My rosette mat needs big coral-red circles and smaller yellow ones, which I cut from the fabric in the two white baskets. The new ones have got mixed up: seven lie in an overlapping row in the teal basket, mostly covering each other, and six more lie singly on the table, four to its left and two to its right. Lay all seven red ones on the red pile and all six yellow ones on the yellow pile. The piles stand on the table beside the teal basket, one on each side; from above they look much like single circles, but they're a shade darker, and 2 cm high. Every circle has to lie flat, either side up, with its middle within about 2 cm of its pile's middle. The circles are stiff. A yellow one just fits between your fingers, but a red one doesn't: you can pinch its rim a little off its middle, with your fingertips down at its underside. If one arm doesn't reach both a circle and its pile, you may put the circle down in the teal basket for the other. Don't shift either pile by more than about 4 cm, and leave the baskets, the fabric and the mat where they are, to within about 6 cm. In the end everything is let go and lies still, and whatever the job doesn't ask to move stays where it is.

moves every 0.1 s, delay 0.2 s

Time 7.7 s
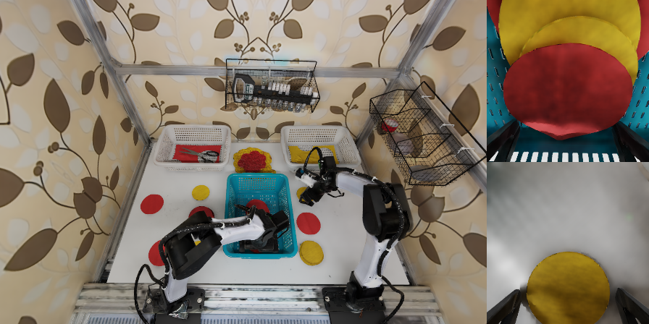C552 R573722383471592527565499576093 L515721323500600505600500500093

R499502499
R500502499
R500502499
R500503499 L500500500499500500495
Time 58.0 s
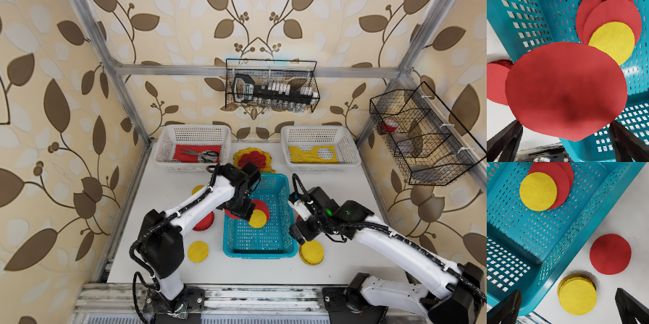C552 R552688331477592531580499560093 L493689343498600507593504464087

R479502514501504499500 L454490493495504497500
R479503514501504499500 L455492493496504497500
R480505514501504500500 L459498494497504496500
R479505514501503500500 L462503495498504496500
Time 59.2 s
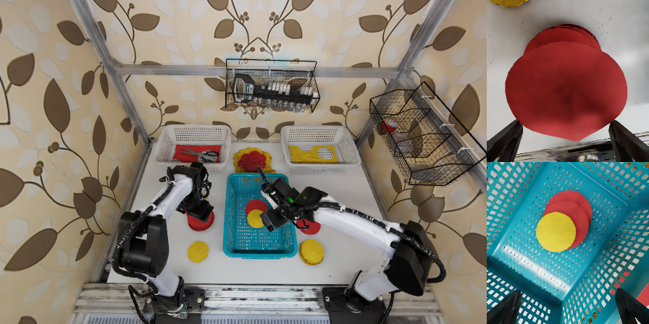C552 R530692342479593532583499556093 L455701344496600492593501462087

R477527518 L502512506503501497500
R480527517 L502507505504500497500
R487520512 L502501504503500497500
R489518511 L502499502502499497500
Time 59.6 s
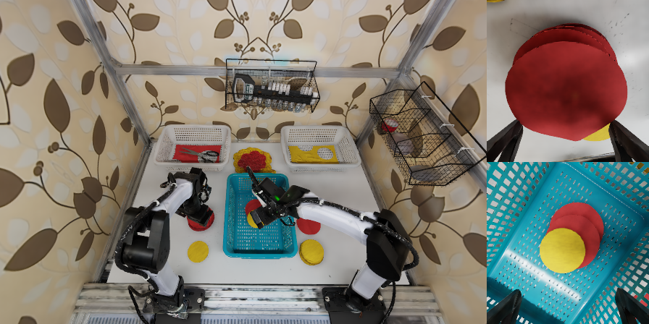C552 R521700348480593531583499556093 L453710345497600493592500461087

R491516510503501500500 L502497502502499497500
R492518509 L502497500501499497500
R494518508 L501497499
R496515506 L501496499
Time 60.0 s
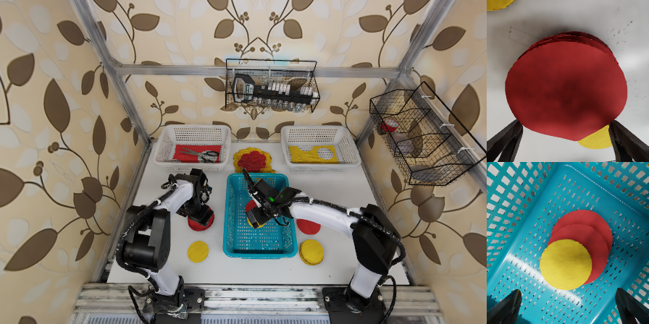C552 R518705350479592532583500555093 L454712346497600495592500460087

R499514504 L501496499
R500514503 L502497498
R501515502 L502497498
R502517501500501497500 L502497498
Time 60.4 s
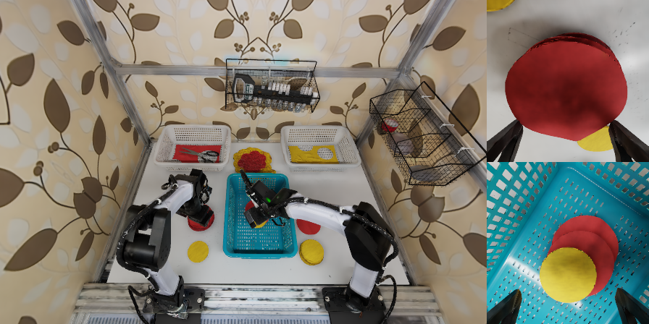C552 R516708352479592533583500555093 L453713346497600495592500460087

R504520500499501497500 L502496498
R506519498499501496500 L502495498
R507516498499501496500 L502495498
R507515497499501496500 L501494498
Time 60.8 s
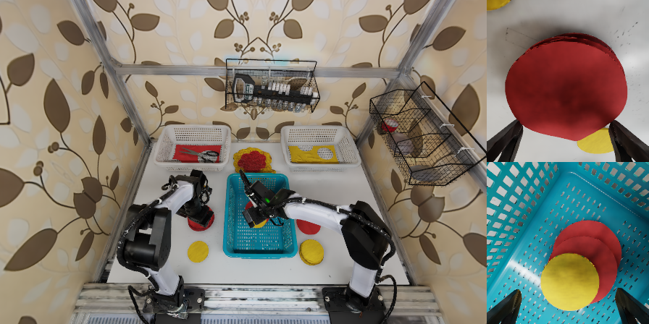C552 R514709353477591534583500555093 L453714346497600495592500460087

R507514497499501496500 L501494498
R507514497499501496500 L501494498
R508514497498501496500 L501494498
R507513497498501496500 L501495498
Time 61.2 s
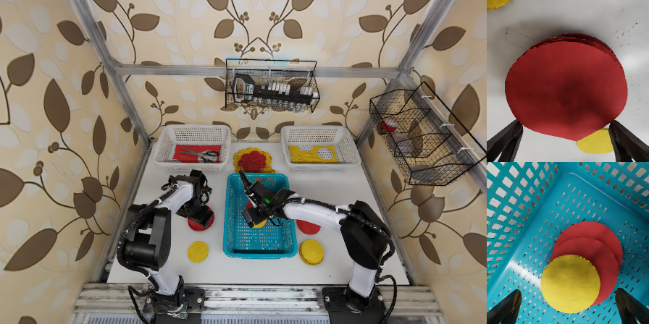C552 R514710353477591535583500555093 L453714346498600495592499461087

R505508498 L501495499
R503503499 L500495500
R502500500 L500496501
L500498501
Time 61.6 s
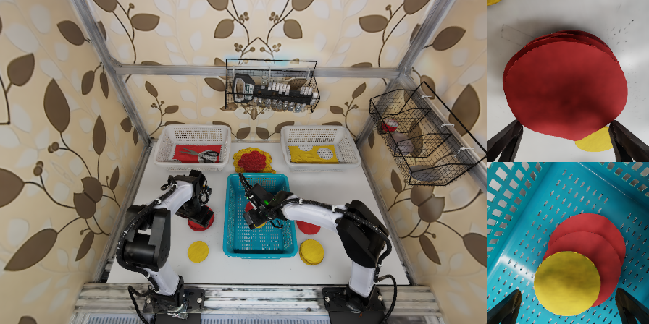C552 R516713352480592533584498554093 L454714345500600494592498461087

hold
hold
hold
hold
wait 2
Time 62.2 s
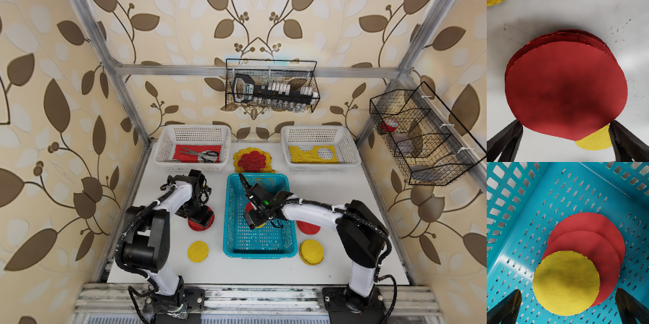C552 R516714352481592533584498554093 L454713345500600494592498461087

hold
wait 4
R498504500 L500499502501500500514
R497509499 L500499502501500500506
R497513499 L500498502
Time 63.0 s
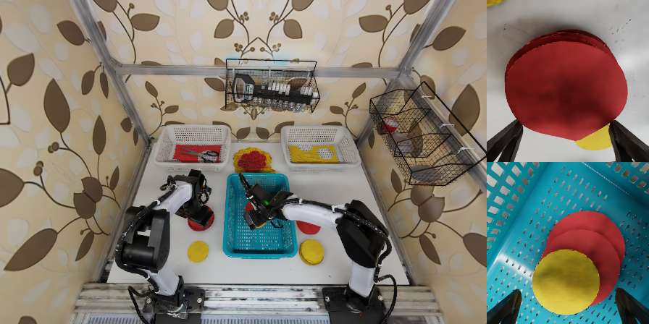C552 R516714352481593533584498554093 L454713345500600494592498461087

R498516499 L500497502
R498516499 L500493502
R497513500 L500489501
R497508500 L500490500
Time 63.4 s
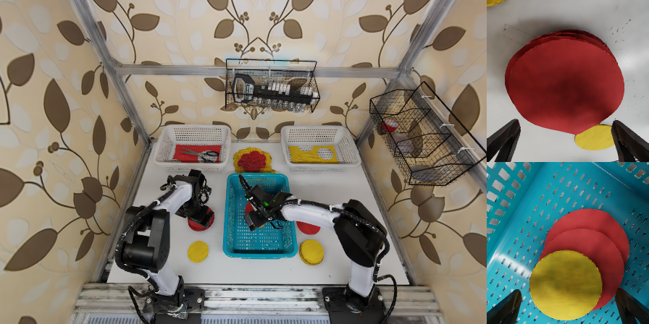C552 R516716352481593533584498554093 L454713345500600494592498461092

R497506500 L500489499
R498505500 L500490498
R498505500 L500490498
R498506499 L500489497
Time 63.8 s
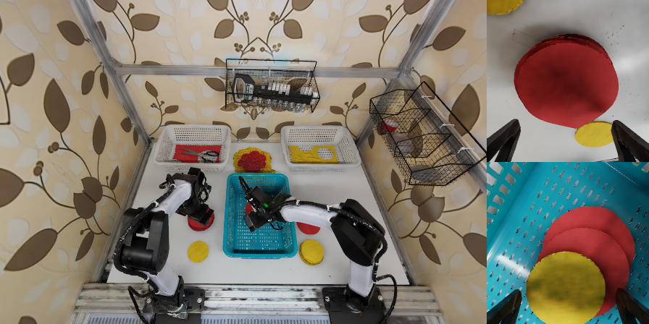C552 R516718352481593533584498554093 L454710346500600496592498461092

R498506499 L499489497
R499506499 L500489497
R499506499 L500492497
R499505499 L500496497
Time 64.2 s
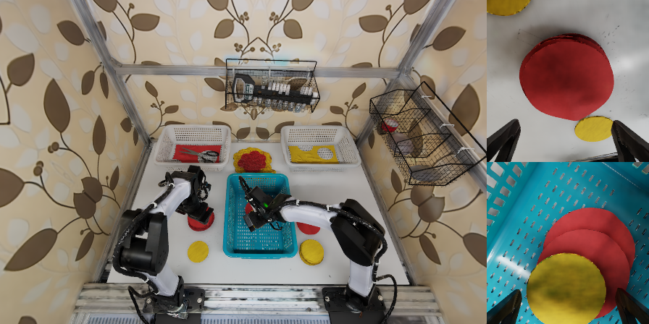C552 R516718352481592533584498554093 L454707346500600496592498461092

R499505499 L500498497
R499503499 L500498498
L500498498
L500499499
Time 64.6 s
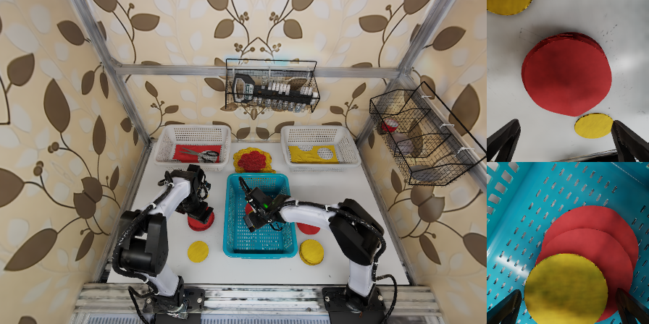C552 R516719352481592533584498554093 L454706346500600496592498461092

hold
hold
hold
R500500499500500500495
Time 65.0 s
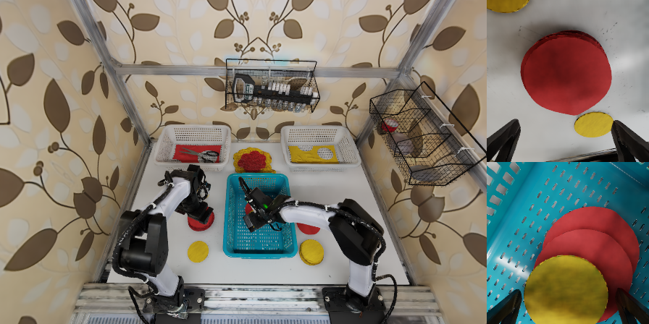C552 R516719352481592533584498554093 L454706346500600495592498461092

R500500499500500500495
R500500499500500500494
R500500499500500500494
R500500499500500500494
R500500499500499500494
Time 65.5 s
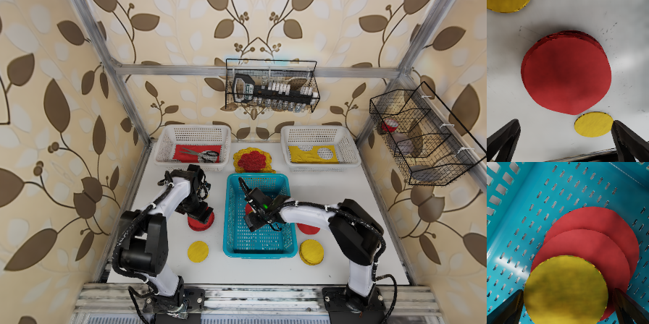C552 R516720352481592534584497554086 L454706346500600495592498461092

R499500499499499500494
R500500499499499500494
R499499499499499500495
R500493499500500500495 L507490501
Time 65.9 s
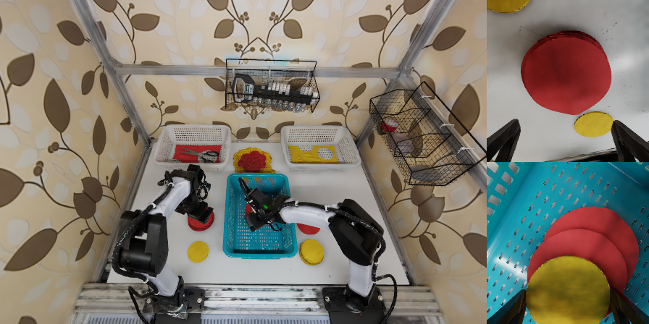C552 R516720352481592534584497554081 L454706346500600495592498461092

R500486499500500500507 L513480503
R503472497 L516475504
R506458494 L517477501
R507446494 L514482496497499501500
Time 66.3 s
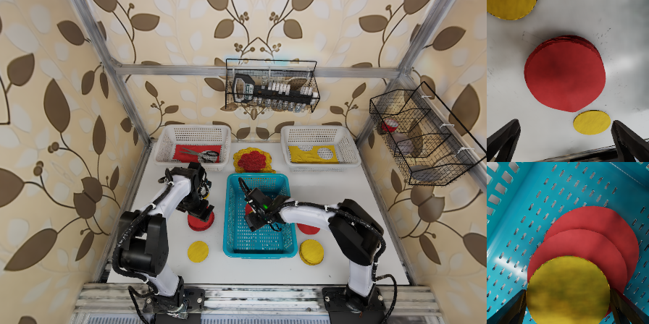C552 R516720352481592534584497554080 L455703347500600496592499461092

R510438493502500503500 L515486494496499501500
R514439491503499503500 L517489495496499501500
R519445487 L518491496496499500500
R525452484 L519494496496499501500
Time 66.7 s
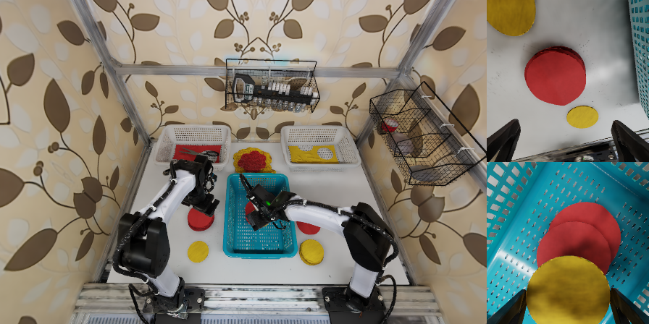C552 R518709349482593532584497555081 L461694349500600499591500459092

R528456482 L520496497495499501500
R531460481501498501500 L521498497495499501500
R537467479 L522500497495498501500
R541473479 L522501497495498501500
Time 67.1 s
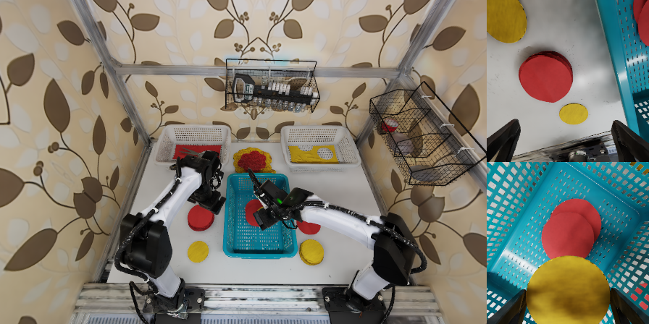C552 R524695344480592533583498555081 L468688349501600500590500457092

R541477480 L523503497495499501500
R544482482500498499500 L523504498496499501500
R545486482 L523505498496499501500
R546489481 L523505499496499501500
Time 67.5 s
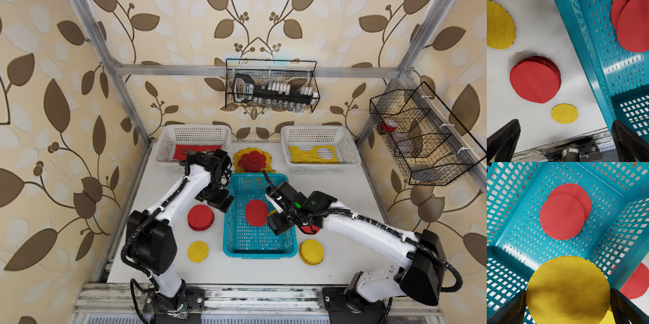C552 R534688337479592532582499557081 L475686349501600500590499456092

R545493482 L524506500496499502500
R544496482501497500500 L524508500496499502500
R544500482501497499500 L524509499496499502500
R541505482501497499500 L523511499496499502500
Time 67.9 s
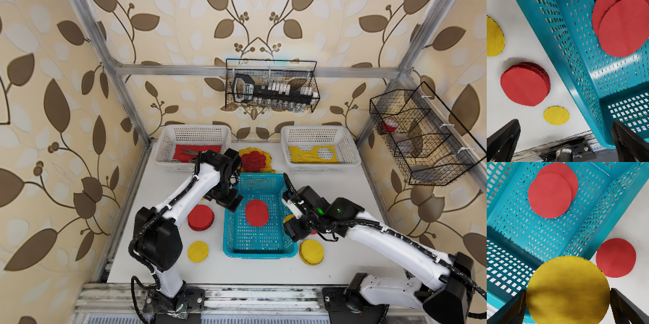C552 R548686330479592532582499557081 L483684349501600500589499455092

R539510482502497500500 L523512499496499502500
R537514482501497500500 L523513500496499502500
R527522484501497500500 L525516500496499502500
R517528486502497500500 L527519501496499502500
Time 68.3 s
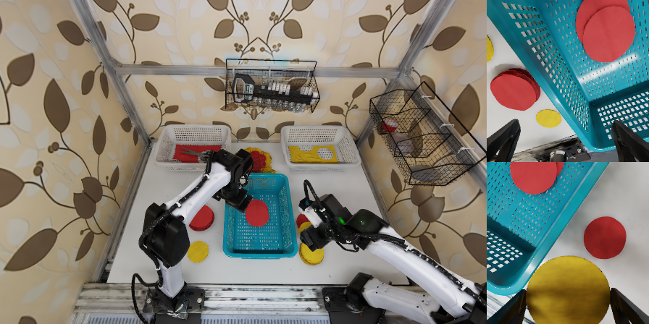C552 R561689324479593532582499557081 L491684349501600499588499453092

R509526490502497501500 L522519501497499502500
R501524497503498502500 L523524502497498502500
R494520503505498503500 L524527503497498502500
R492519506506499503500 L527533506
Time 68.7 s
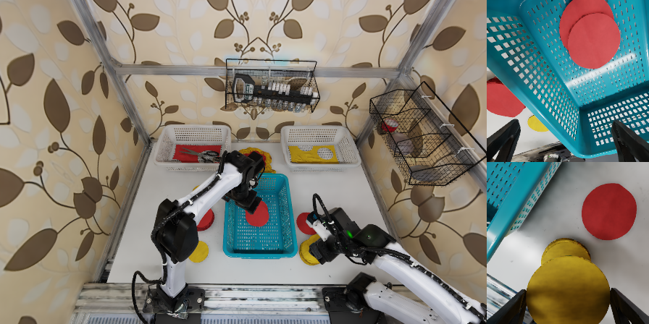C552 R568700318481594528581499558081 L499687348500600498588499452092

R493517507506500503500 L528538506
R494510510506501504500 L524541506
R495507510506501504500 L520541506
R495501510505501503500 L513534505
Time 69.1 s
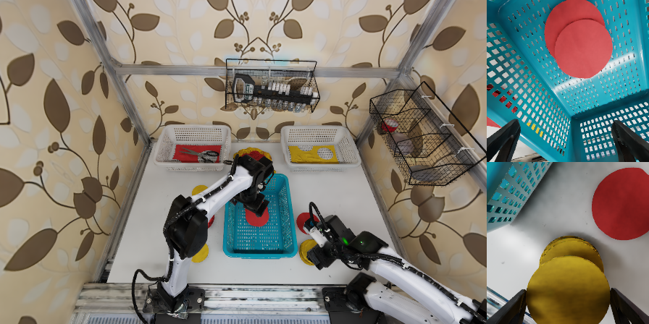C552 R568709316480594528580499560081 L506694349499600496588499452092

R496499509505501503500 L508535502
R497498509504501502500 L506535501498499502500
R498499507504501502500 L505536500497499502500
R499500506503501502500 L505535499497499503500
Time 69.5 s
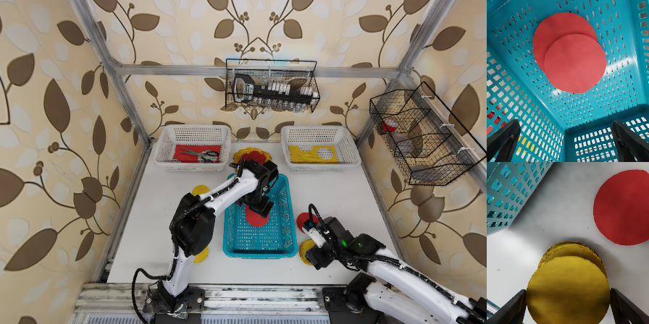C552 R567711317479593530580499560081 L510700351501600498588498453092

R499498505503501502500 L503530498497499503500
R499498506503501501500 L502527497497499503500
R499498506503501501500 L500526497497499503500
R499499506503501501500 L499527497497499503500
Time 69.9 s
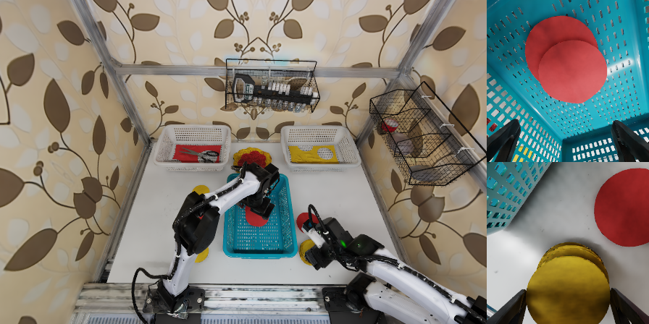C552 R567712317479593530580499560081 L512704351501600498588498453092

R499499505503501501500 L499529496496500503500
R499499505503501502500 L498530496496500503500
R499498505503501502500 L498527496496500503500
R499497505503501502500 L498524496497500503500
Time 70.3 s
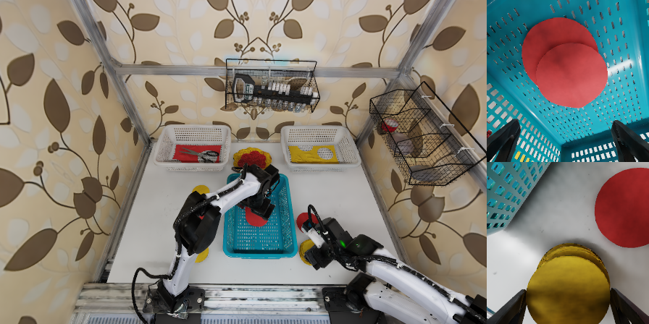C552 R567713317479593530580499560081 L512707352501600498588498453092

R500496506503501501500 L498521496497500503500
R500496506503501501500 L498520495497500503500
R500497505 L497519495496500504500
R499497503 L497519495496500504500
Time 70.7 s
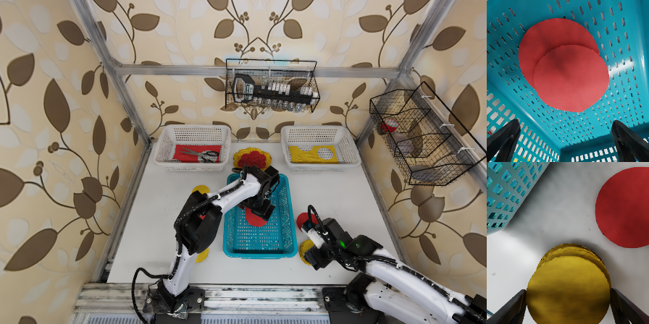C552 R566713318478593530580499560081 L512708352502600498588498453092

R500497502 L497517495497500503500
R500498502 L498511496498500502500
R500498502 L499503499
R500499501 L501499502
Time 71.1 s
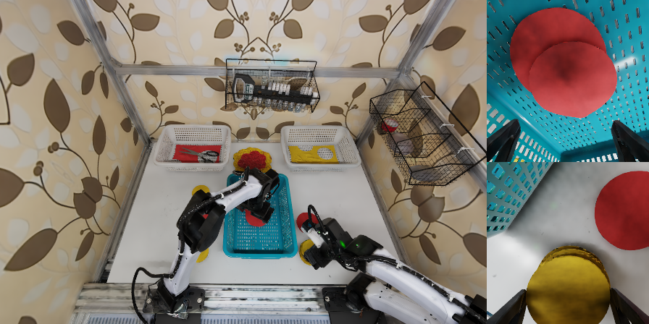C552 R566713318478592531580499560081 L511713350499600495588499453092

R500499501 L501499502
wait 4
L501499501
L501498501
L501498501
hold
hold
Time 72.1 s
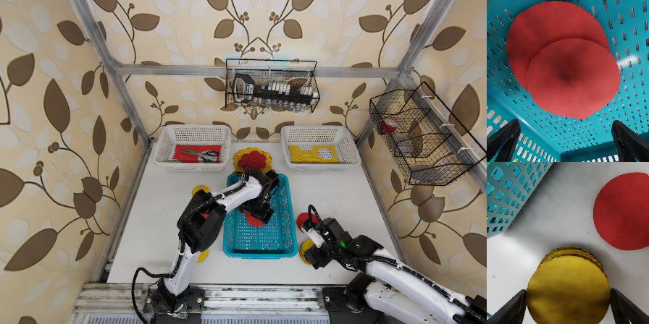C552 R566713318478592532580498560081 L511713350499600495588499453092

hold
hold
R500498501500500500514 L503507496500495500500
R500498501500500500513 L507514494500490500500
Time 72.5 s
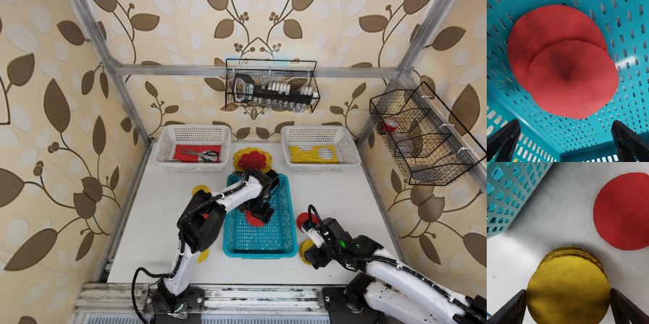C552 R566713318478592532580498560081 L512713350499600495588499453092

R500498501500500500508 L506514494500491500500
R500498500 L502515494499494501500
R500498500 L498514496499497501500
R501494499 L498511497
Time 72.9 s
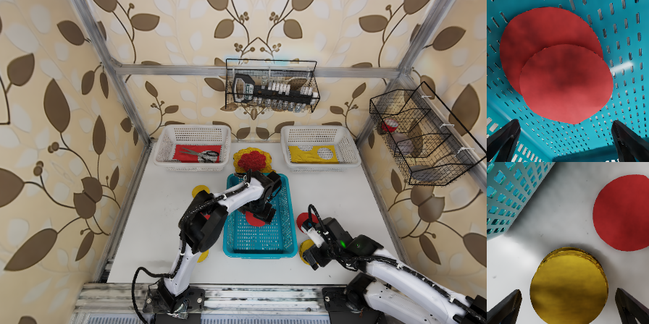C552 R566713319478592532580498560092 L514714350500600496591499458092

R501491499 L497511496
R502489498 L497509496
R502490497 L496508496
R503492496 L496507496
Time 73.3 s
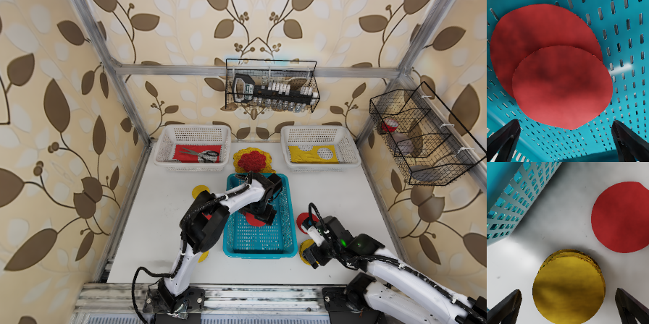C552 R565710319477592533580498560092 L515716350500600497592499460092

R503494496 L496506496
R503494496 L496506495
R503494496 L496507495
R503496496 L496505496
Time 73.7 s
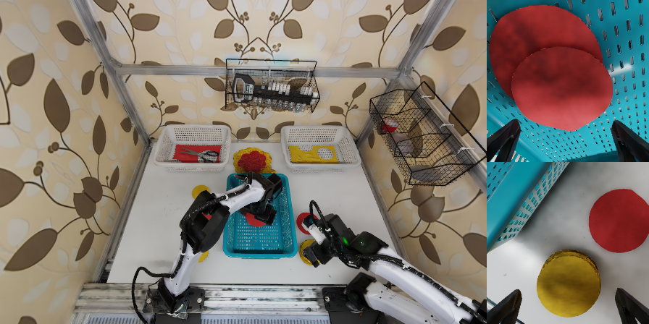C552 R565707320477591533580498560092 L515717350500600497592498460092

R503499496 L498503498
R503501496
R502502497
R502501497
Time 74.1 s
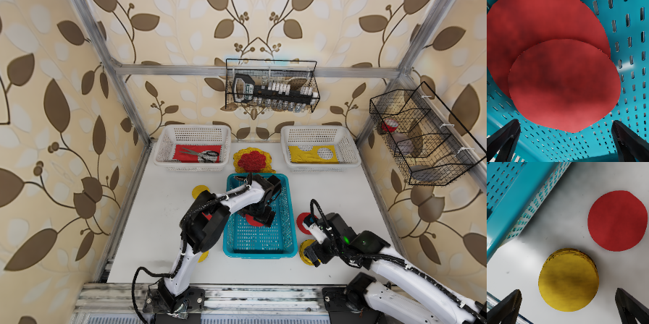C552 R566705319477592533580498560092 L514718348499600496592499460092

R501501498
hold
hold
hold
